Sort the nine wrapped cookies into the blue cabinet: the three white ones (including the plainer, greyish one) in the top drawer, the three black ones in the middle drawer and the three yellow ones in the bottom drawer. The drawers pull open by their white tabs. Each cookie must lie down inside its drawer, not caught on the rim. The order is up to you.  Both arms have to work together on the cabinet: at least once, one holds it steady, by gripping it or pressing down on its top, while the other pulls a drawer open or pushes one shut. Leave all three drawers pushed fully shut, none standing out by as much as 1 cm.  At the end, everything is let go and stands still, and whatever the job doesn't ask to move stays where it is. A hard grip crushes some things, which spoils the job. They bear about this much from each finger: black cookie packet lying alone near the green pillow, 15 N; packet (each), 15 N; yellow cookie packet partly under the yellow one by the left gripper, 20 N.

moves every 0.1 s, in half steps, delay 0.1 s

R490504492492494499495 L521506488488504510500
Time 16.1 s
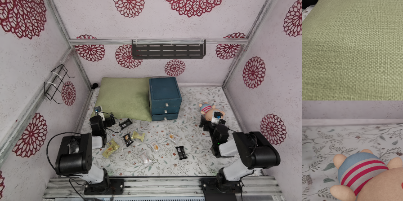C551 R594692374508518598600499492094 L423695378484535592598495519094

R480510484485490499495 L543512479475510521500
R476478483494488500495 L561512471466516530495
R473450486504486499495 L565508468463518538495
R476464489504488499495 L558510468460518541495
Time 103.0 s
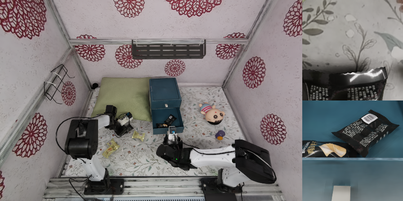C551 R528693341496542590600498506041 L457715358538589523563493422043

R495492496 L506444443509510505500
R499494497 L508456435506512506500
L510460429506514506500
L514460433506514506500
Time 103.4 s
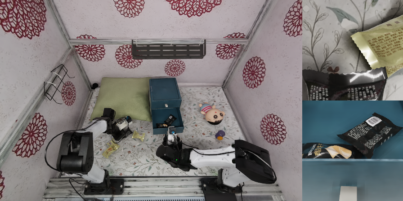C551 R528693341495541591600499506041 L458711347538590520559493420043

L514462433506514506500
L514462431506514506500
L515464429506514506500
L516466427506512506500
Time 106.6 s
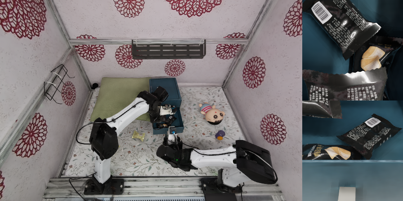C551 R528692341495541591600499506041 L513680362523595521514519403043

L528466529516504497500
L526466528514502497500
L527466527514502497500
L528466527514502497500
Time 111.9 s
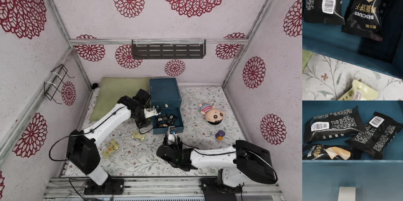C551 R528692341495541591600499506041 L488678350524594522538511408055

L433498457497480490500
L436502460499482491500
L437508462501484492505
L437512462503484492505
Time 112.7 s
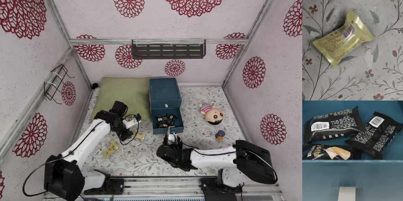C551 R528692341495541591600499506041 L464687337524595521557504418060

L441520462502492494500
L441518462502492494500
L442518460502492494505
L440516459499494496505
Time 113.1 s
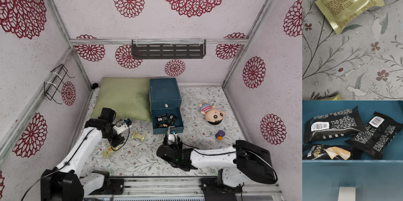C551 R528692341495541591600499506041 L453692332524594522564502423063

L441518458499494496500
L439518457499494496500
L443518456499496497500
L455514460499498497500
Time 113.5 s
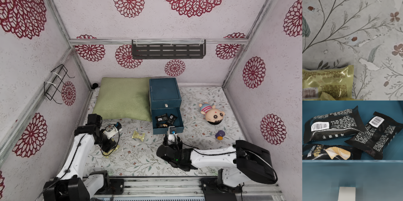C551 R528692341495541591600499506041 L442696328523594524571501429064

L466510464499502497500
L484504473
L490502475499506497500
L493502478499504497500
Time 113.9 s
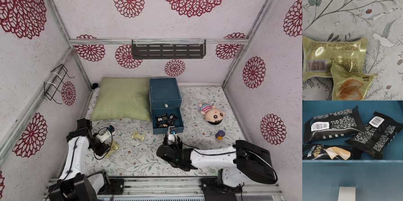C551 R528692341495541591600499506041 L436698325522594525572501430064

L490506475
L494506476497500497500
L495504477
L497502480
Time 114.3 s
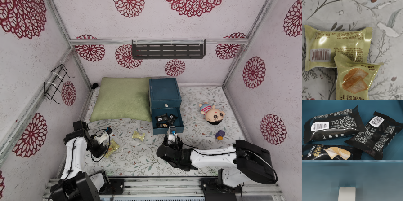C551 R528692341495541591600499506041 L433699323522594525573501432064

L497502480498500495500
L499504478498500495500
L504502482496502494500
L510500484498504495500
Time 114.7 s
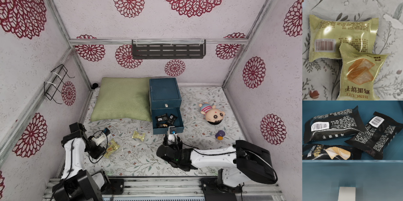C551 R528692341495541591600499506041 L430700322521594525574501433064

L513498488498504495500
L513496488
L513496488
L511496487
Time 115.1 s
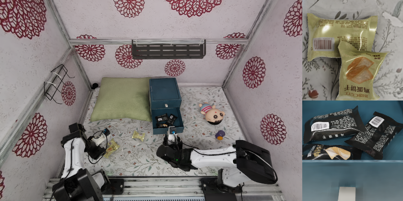C551 R528692341495541591600499506041 L430700322522594525573501432064

L510496489
L507496492
L504498495
hold
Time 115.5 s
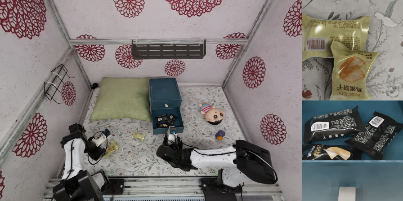C551 R528692341495541591600499506041 L432700320524594524573499432064

hold
hold
hold
R489498517501498504500 L501516520505502504500
R482496534500496511500 L502530537510506508500
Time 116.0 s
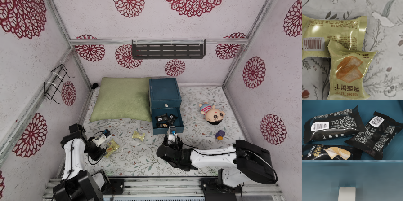C551 R527692341494541591600500507041 L432701320524594524572499431064

R479496554500494511500 L509546546512508508500
R482500568500494506500 L510554550511508506500
R482506574498494499500 L507558545509504505500
R480508578499492497500 L502558541509500505500
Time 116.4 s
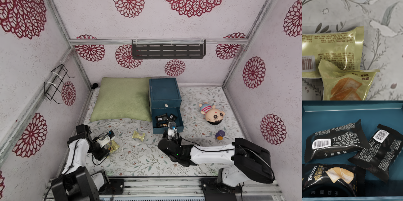C551 R527692351493541591600502507041 L436711324526594523568499427064

R477502583500494500500 L500554534509498505500
R476498585502494501500 L498548529507498505500
R476496585501494503500 L500540519502498505500
R478496586501492503500 L500534511499498504500
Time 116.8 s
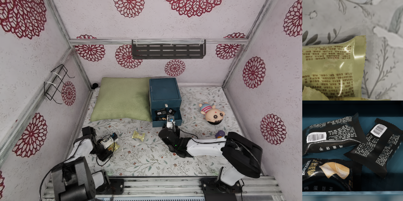C551 R526693362494542591600500506041 L438718324527594522568498426064

R479496588501492503500 L499522508501498504495
R481498589502494501500 L494512511502496505495
R481498582 L492504512504498506495
R484500579 L492502512502498505495
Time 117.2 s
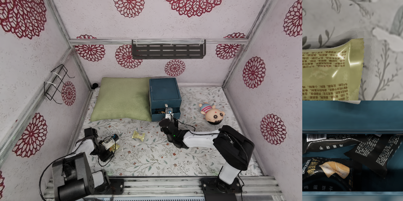C551 R526693374494542590600499507041 L438720324527594521568497427059

R486500567502496501500 L492502510502498505495
R491498561502498501500 L493502508502498505495
R491498542 L494502506501498504495
R492500527 L496502505501500504495
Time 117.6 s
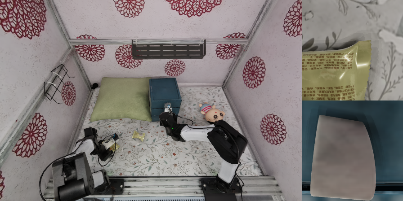C551 R525693382495542590600498507041 L438720325526594523568499427050

R497500497502500501500 L497502501499500502495
R501500473 L499502502499500502495
R504504455 L500502500500500500495
R504504442 L500500500500500500495
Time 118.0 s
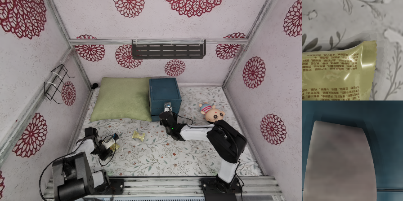C551 R526695378495544590600496508041 L437721325525594522568499427043

R497506444501502504495 L500500500500500500495
R497516450498504506495 L501500498500500500495
R507530451495504507500 L501500498500500500495
R518542449492504506500 L500500500500500500495
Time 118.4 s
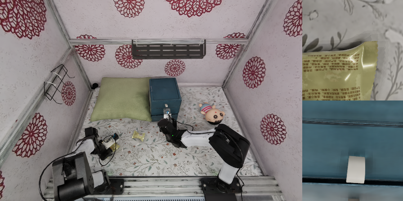C551 R524697370493545589600496509036 L437721325525594522568499427039

R518526466496506505500 L504484484492500497495
R510506484500506506500 L506468470487500495495
R503490499504506508500 L507444479492500497508
R504490501502504507500 L504424499502502501500
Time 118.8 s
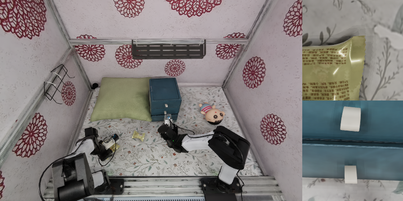C551 R526702366494547588600496509036 L438718323526595519568496427038

R504490501502504505500 L520428528511504504500
R502490501502502505500 L538444543512506507500
R504494501 L558464544511506504500
L562472548511502504500
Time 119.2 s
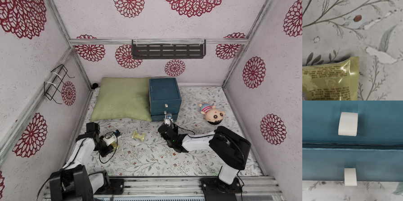C551 R526701366494547588600498508036 L444710327525594522563502422038

L560472553513498505500
L561470562516496504500
L560468564516496504500
L561468562515496501500
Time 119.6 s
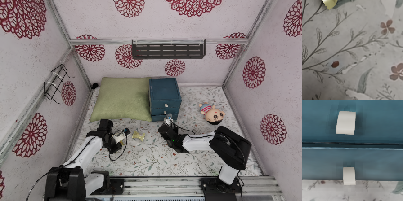C551 R526701365494547588600498508036 L455708332524594523559505419038

L563464561515498501500
L565464562515498501500
L544470550515496501500
L541472546513496498500
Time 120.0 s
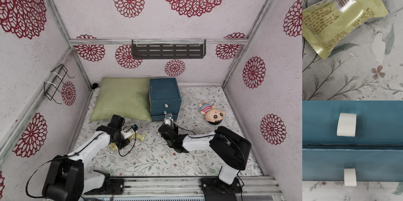C551 R526701366494546588600499508036 L466706337523594525555508417038

L538474541513498498500
L546472544513500500500
L535474540513500498500
L529474538511498498500
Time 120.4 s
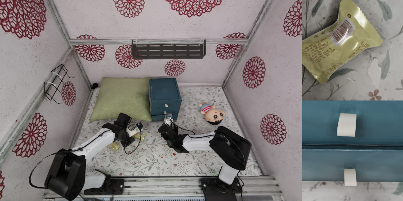C551 R526701366494546588600499508036 L471705340523594526554510417038

L524476534511498498500
L528476535511500498500
L526476533511500498500
L525476532511500498500
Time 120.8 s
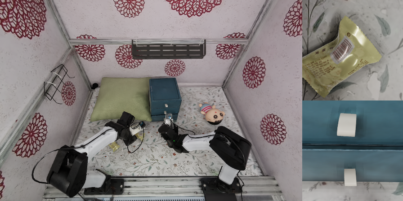C551 R526701366494546588600499508036 L474704341523594527554511417038

L525476532511500498500
L525476532511500498500
L523478532510500497500
L517478529510500497500
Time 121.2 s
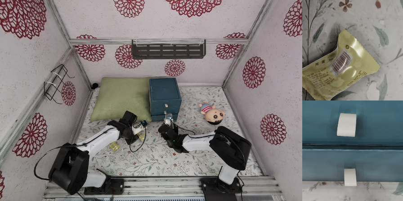C551 R526701366494546588600499508036 L476704343522594527553512416038

L514480526510500497500
L511480523510500497500
L511480523510500497500
L511480523510500497500
L511480523510500497500
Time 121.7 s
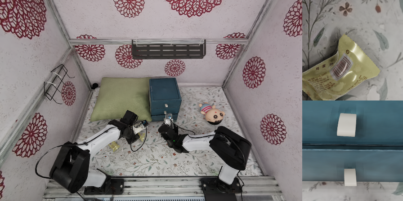C551 R526701366494546588600499508036 L477703343523593528553512416038

L510484520507498498500
L506490513
L502496507
L499500502
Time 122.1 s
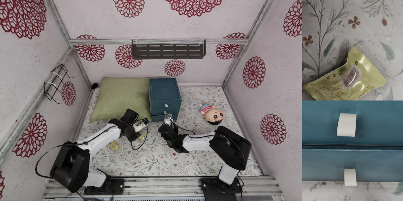C551 R526701366494546588600499508036 L478701346523592531554514417038

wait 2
R492512516502500505500
R486522533504498508500
R486540546502498507500
R490558552497496501500
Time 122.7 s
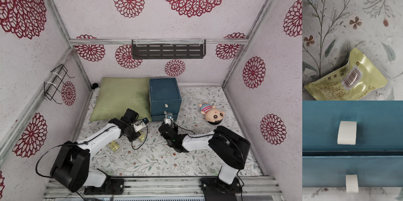C551 R526702369494545589600501506036 L478701346523592531554514417038

R484550550498496499500
R479536548500494500500
R479524541
R483522536500496500500
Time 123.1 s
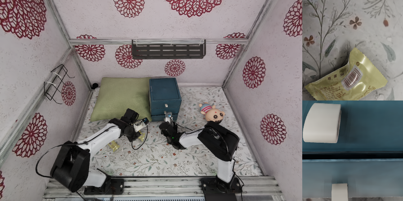C551 R527709375495546589600500506036 L478701346523592531554514417038

R487518525498496499495
R484516515498496499495
R485514507498494499495
R487514506498496499495
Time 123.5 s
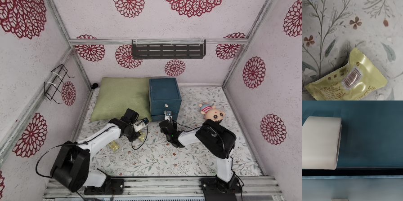C551 R527710377495546589600500506030 L478701346523592531554514417038

R487514506498496499495
R489516507498498499495
R492514506498498499495
R495508502498498499495
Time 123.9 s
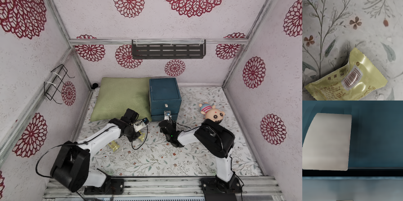C551 R526711378494546589600499507023 L478701346523592531554514417038

R497502501500498500495
R499500502500500500495
R500500500500500500495
R502500501500502500495
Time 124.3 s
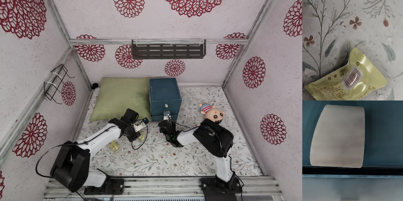C551 R525711378493547588600500508016 L478701346523592531554514417038

R504500501500502500495
R506500502501502498495
R506500502501502498495
R504500499501502498495
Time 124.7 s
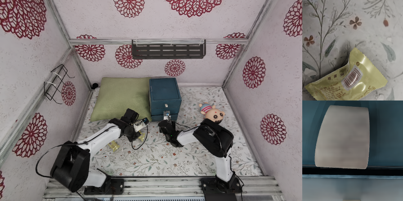C551 R524711378492547588600500509014 L478701346523592531554514417038

R511500483501504498508
R515498465501506496500
R520500437502506494500
R528500417502508494500
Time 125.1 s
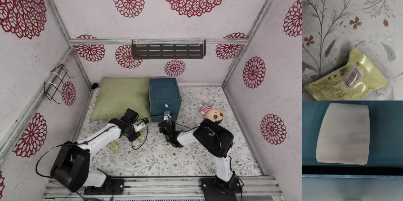C551 R525711376493546589600499508014 L478701346523592531554514417038

R531500403500508494500 L514488507502502501500
R531502401498508493500 L531478515503504503500
R533502401498508493500 L553468530507506505500
R535504402498508493500 L564468536508506507500
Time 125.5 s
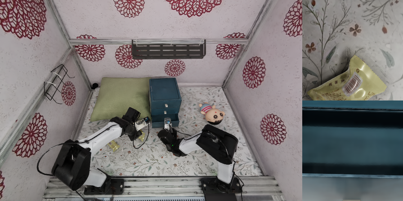C551 R526711361494545589600498508014 L483698349523592532552516416038

R534504404498508493500 L567476539510506508500
R534502404498506493500 L567486539509506510500
R533502433498506493500 L540494525506502508500
R523500442498504499500 L542500526506502506500
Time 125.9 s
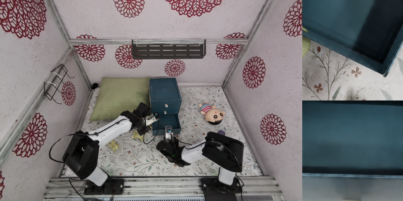C551 R527711348494545589600496508014 L495695355523591535546521414038

R513498447498502506500 L549500528506504506500
R514498456498502506500 L567502537508508507500
R513498469498502506500 L578504538509508505500
R512498483498502506522 L572504536509508505500
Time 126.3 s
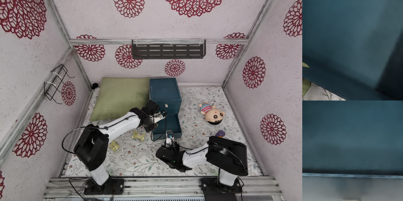C551 R527711343494545589600496508014 L505695360522591536542525413038

R511498487498502506522 L569502538509506505500
R523494466498502495512 L571496538509506503500
R535488445498502487500 L573494539509508503500
R533488450499502485500 L549498524508506503500
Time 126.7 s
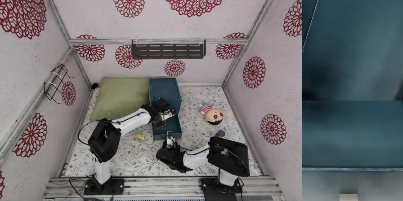C551 R528710339494546589600498508035 L518694367523589539538529412038

R538482460499504491500 L521502512
R541476470499504497500 L500506500
R552460480499502502500 L497504501
R564452493501500504500 L497504501
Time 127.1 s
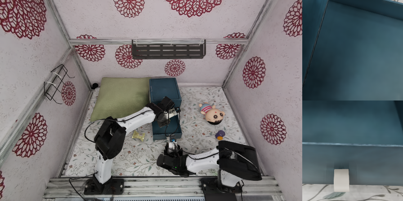C551 R531706334494547588600498508035 L521694368524588540537530412038

R581464499 L497504501
R588480498 L500504500
R564500493498498489500
R554512485496496488500 L501504498
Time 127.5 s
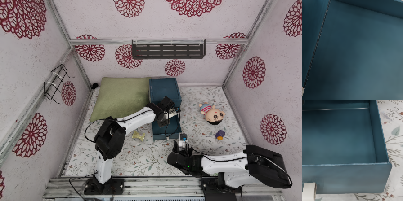C551 R543699334494544590600503505035 L521694368523588541537531412038

R550518484494496487500
R557520482493496489500
R543514486494496492500
R534512487494496494500
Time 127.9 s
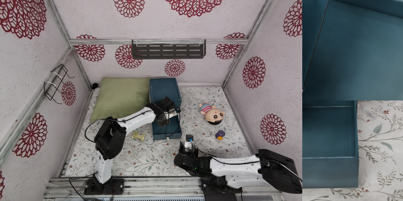C551 R550699333494544590600502506035 L521694368523588541537531412038

R531514490494496492500
R533514491494496492500
R531514492496496492500
R527514490494496494500
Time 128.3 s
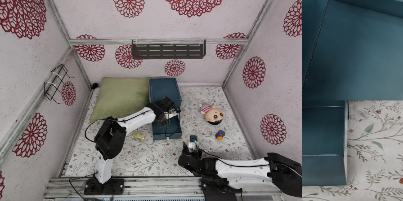C551 R554699332494544590600502505035 L521694368523588541536531412038

R524514492494496494500
R524512492494496494500
R522514491494494492500
R518516492494494492500
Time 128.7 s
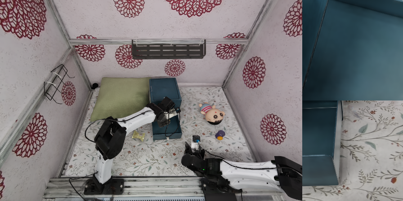C551 R557698332494543590600503505035 L521694368523588541536531412038

R512518491494494492500
R509518493494496492500
R506516494494496492500
R506516494494496494500
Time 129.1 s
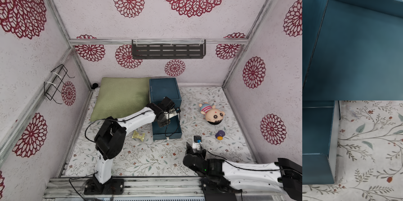C551 R558699332494543590600502506035 L521694368523588541536531412038

R506514494494496494500
R504512495496496494500
R503508497
R501504498
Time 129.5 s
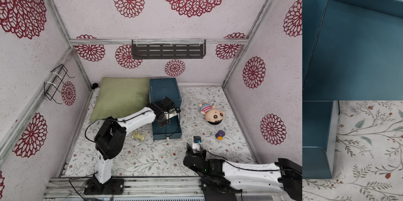C551 R558700331494545589600499507035 L521694368523588541536531412038

hold
hold
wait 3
L505520485485506505500
L511540468472512513500
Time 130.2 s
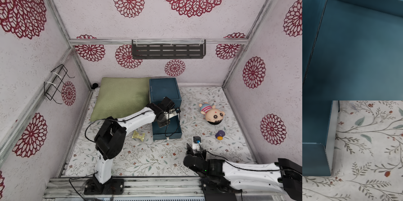C551 R558701331494546589600499508035 L521695368522589540536531412038

L522552461464518519500
L529550460462522518500
L532542458463524514500
L529538460461526514500
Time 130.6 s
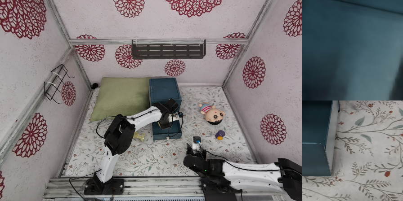C551 R558701331494546589600499508035 L526706364516596523526518405038

L529536461464526512500
L530536464464524511500
L528532474472522507500
L529524483477520505500
